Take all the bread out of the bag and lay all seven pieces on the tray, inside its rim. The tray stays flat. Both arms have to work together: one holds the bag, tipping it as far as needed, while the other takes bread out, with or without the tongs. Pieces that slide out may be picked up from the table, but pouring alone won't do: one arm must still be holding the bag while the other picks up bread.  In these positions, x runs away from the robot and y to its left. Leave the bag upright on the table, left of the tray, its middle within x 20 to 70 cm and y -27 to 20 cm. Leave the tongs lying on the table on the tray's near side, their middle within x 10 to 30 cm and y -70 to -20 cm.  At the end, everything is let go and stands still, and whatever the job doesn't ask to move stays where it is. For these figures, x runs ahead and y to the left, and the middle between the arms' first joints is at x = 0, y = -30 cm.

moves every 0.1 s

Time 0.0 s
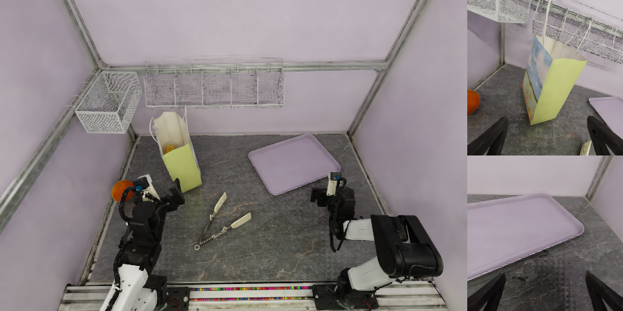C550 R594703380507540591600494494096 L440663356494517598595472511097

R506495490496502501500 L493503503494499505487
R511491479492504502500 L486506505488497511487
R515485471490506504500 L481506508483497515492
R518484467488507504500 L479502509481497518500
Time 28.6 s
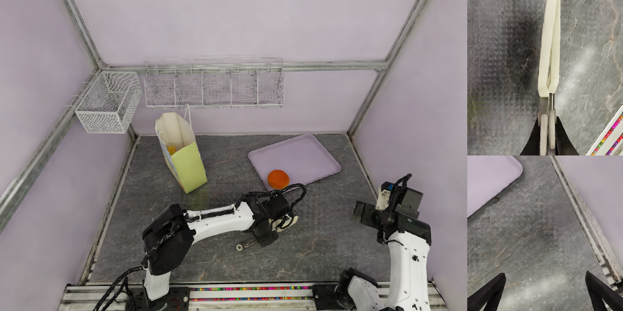C550 R617684338520583552594500465096 L531706328522597510544499410014

L545499493501510500490
L543501492501511500490
L541502492500511500490
L528501494500509500490
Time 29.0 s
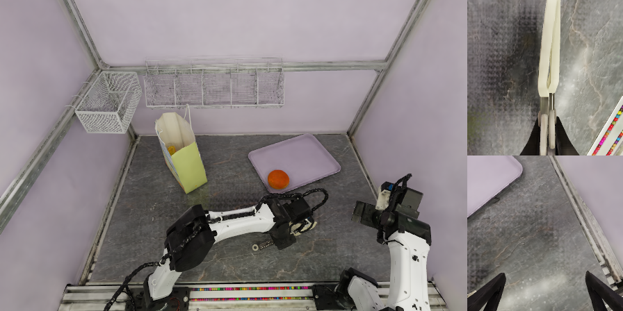C550 R617684338520583552594500465096 L545707326523597508536499407014

L519508496500506500490
L512514498500504500490
L513517500500503500490
L516516500501503499490
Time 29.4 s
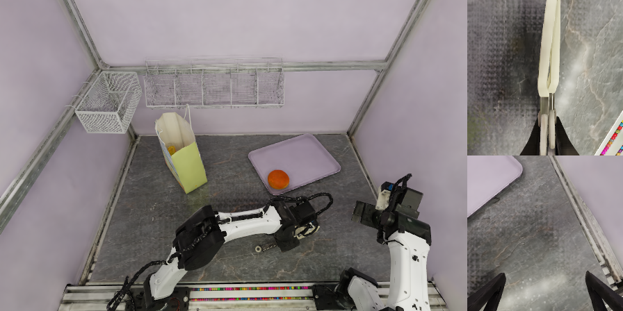C550 R617684338520583552594500465096 L547712325520598506534499406014

L518511501501503497490
L517503501502503495490
L515501502502503495490
L514502502502503495490
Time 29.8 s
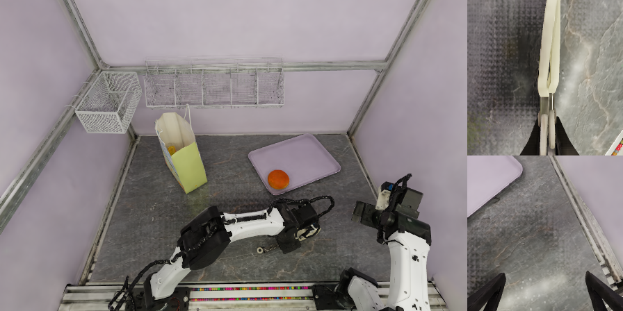C550 R617684338520583552594500465096 L549715325520598506533499406014

L513505502501503496490
L512508501501502497490
L511510501501502497490
L511507501501502497490
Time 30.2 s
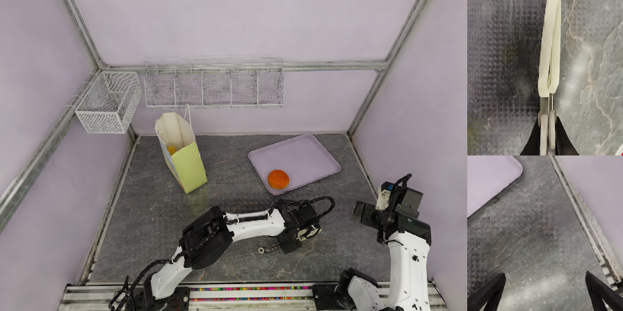C550 R617684338520583552594500465096 L550717326521597507533499406014

L509505500501502497490
L507504500500502498490
L506503499
L506503499
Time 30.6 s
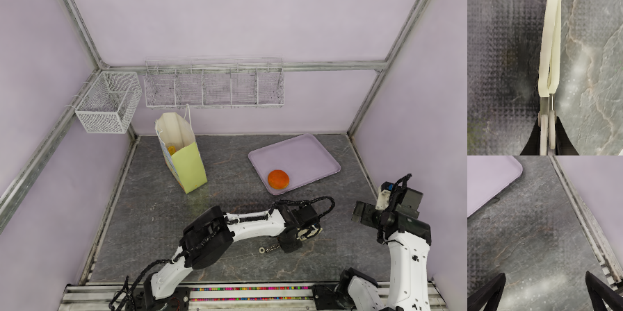C550 R617684338520583552594500465096 L551717326522597507533500406014

L506503499
L505503499
L504502499
L502501499
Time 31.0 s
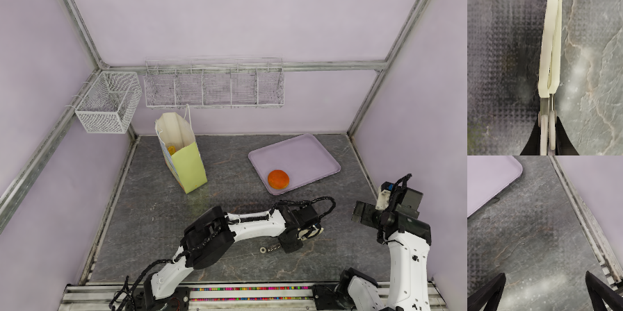C550 R617684338520583552594500465096 L552718326523597508532500405014

hold
hold
hold
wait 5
L499501499500500500540
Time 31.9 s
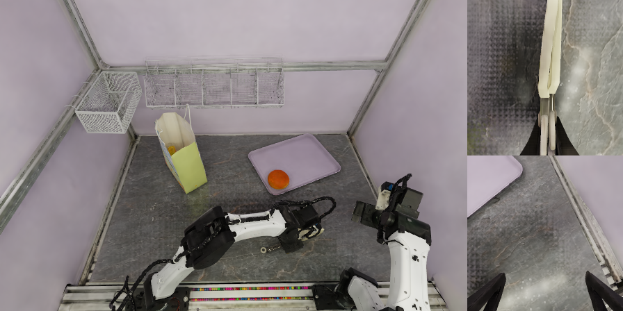C550 R617684338520583552594500465096 L552718326523597507531499405018

L499501499500500500540
L499500500500500500540
L499500500501500500540
L499500501501500500535
